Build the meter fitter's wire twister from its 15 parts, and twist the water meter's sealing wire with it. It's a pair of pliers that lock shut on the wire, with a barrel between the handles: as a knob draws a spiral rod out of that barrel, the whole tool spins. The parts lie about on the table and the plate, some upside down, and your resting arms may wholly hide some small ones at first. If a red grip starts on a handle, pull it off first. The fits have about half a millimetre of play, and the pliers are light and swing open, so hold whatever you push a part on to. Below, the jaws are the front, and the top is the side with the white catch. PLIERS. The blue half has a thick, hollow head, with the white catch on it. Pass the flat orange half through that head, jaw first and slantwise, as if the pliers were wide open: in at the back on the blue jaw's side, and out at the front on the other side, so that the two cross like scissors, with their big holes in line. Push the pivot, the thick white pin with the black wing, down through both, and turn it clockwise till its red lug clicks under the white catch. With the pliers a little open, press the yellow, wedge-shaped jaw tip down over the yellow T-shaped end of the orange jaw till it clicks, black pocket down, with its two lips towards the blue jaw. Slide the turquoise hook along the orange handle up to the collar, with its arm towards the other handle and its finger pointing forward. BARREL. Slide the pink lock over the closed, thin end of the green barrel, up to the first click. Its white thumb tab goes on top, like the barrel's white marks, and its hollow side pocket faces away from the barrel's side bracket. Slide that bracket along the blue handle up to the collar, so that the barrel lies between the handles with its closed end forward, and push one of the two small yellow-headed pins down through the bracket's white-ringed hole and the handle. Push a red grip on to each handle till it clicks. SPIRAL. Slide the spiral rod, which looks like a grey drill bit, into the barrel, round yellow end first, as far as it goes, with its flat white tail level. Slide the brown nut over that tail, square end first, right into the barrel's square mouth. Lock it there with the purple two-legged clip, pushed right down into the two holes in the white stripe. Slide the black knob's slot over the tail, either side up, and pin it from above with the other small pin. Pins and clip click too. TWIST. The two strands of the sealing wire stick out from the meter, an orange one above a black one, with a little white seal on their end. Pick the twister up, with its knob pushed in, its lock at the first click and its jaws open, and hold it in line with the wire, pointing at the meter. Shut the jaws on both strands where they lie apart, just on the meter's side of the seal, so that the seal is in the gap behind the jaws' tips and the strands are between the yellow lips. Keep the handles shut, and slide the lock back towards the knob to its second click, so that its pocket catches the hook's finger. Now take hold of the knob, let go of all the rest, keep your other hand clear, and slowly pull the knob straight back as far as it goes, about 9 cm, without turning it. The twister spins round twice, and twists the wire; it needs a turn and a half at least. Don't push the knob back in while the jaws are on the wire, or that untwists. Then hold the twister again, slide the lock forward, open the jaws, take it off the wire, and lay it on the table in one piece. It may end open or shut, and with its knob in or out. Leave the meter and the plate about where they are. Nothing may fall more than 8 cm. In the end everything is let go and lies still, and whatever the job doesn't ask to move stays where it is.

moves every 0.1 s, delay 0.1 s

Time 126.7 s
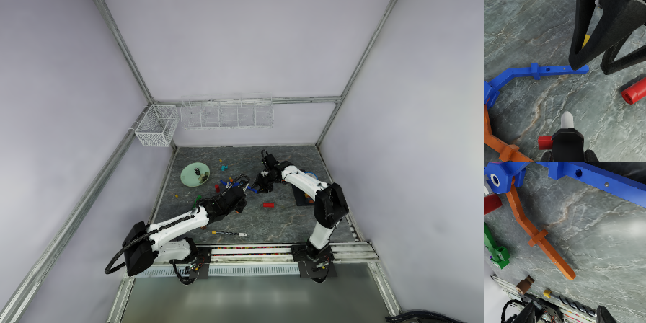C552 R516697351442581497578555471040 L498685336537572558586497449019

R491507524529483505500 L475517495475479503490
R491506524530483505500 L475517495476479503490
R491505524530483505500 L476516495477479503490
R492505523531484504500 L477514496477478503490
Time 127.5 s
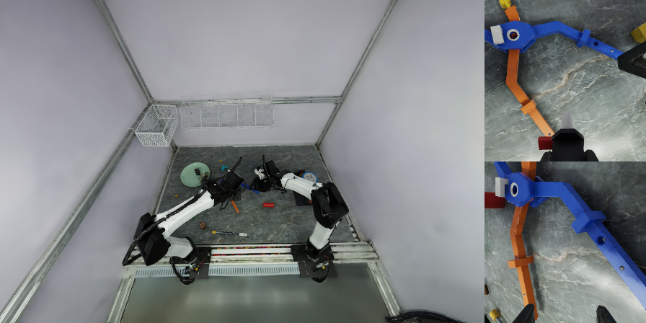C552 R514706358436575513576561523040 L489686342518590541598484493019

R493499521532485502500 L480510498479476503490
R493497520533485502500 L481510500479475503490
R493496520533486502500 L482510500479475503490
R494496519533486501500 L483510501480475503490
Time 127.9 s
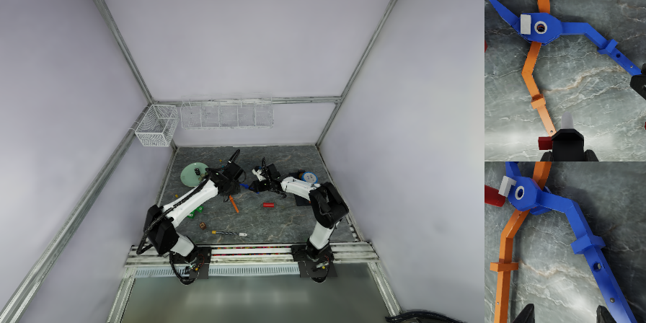C552 R513710361433571521571553547040 L486685347511594531597482518019

R494493518533487501500 L484510501480474503490
R494492518534487501500 L485510502480474502490
R495492516534488500500 L485510503480474502490
R495490516534488500500 L486511503480473502490
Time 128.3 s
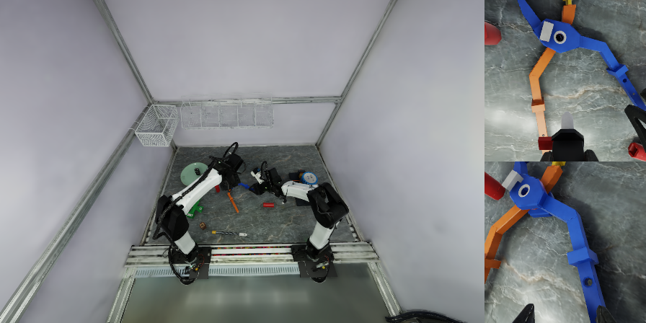C552 R513712362430565529564538567040 L484684354508597522588483543019

R495488515534489500500 L487511503480473502490
R496487514534489500500 L488511503481473502490
R497487512534489499500 L487511503481473502490
R497486511529491499500 L488511504481472501490
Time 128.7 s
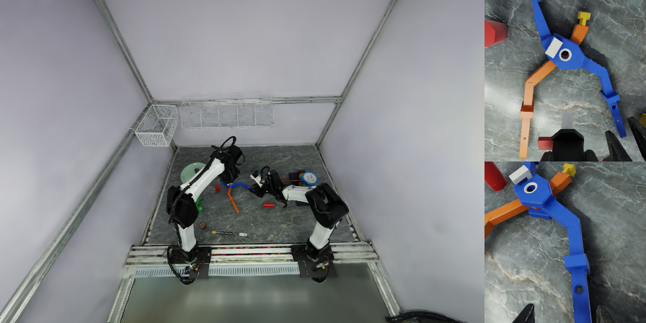C552 R514713363428559537556518581040 L483684363506599515574485566019

R496486511525493500500 L489512503482473501490
R496486511519496501500 L489512495483480502490
R496487510514498502500 L490513491484483502490
R497489509509499502500 L491511490485485502490
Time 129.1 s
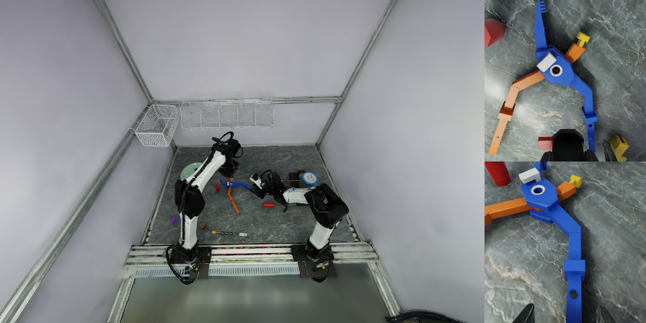C552 R513712364426554541551504586040 L482685369508599510558487581019

R497491508507500502500 L492511492486485502490
R497492507506500502500 L492512492486486503490
R497492506505500502500 L491513488486489503490
R498494505504500501500 L492513488487491503490
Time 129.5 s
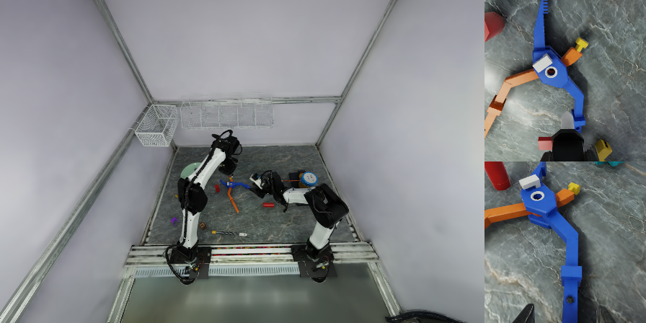C552 R513710365426552543550501586040 L482684373509599508547488587019

R499497504 L491513488487491503490
R499498503 L492512491488491503490
L492513490488493503490
L492513486488495503490
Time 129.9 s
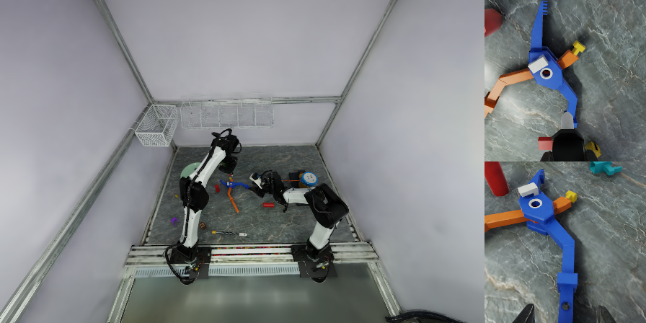C552 R513710366425550544550500586040 L482684375510599508541489590019

L492513483488496504490
L493512482489497504490
L493512483489498504490
L493512483489498504490
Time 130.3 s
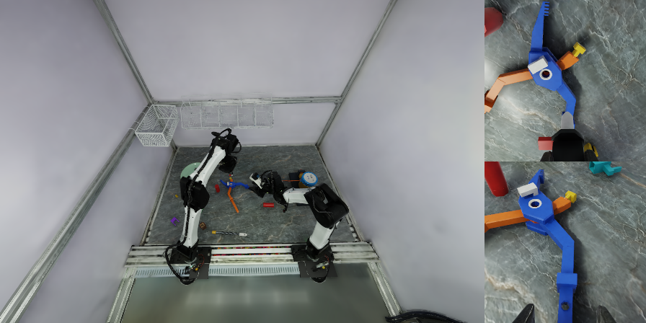C552 R513710366426550544551500586040 L481685375510599506540490591019

L494512485490498504490
L495508488493499503490
L497503492496500502490
L498501495
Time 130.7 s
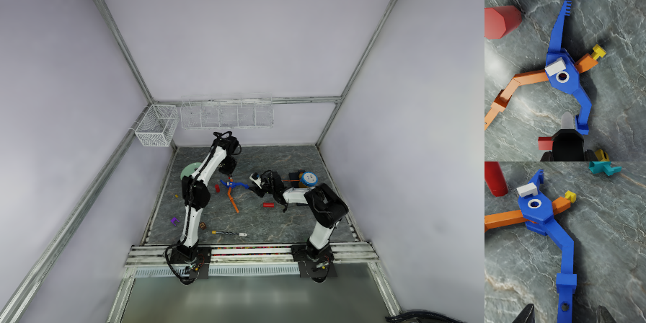C552 R513709366425550544551499586040 L480687372507600499539498592019

L499500497
hold
hold
hold
